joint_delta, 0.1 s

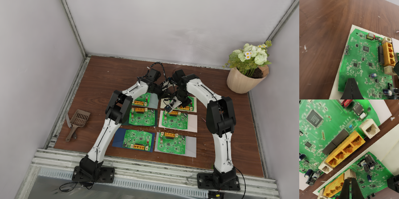R joints 24 127 105 -62 0 -107, 403 -122 40, 3 3 -100, 75 66 4, 5. L joints -28 153 125 -28 48 31, 481 -82 21, -2 -84 -55, -96 -14 24, 2. Camera -149 36 959, 54 2 -84, 5 -100 2

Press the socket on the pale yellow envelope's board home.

R502496537460501511499 L525405439436487546501
